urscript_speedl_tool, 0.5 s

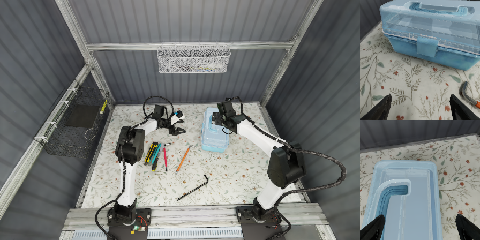R 242 709 586, 13 70 71, 98 -1 -18, 90. L 5 797 599, 88 45 15, 17 0 -99, 75. Camera 884, -1 77 63, 100 2 0

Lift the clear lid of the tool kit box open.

speedl(in_tool([-0.001, 0.001, 0.000, -0.01, 0.00, 0.00]), a=5) # right
rq_move(0) # right
speedl(in_tool([0.017, -0.005, 0.029, -0.17, 0.01, 0.08]), a=5) # left
rq_move(47) # left
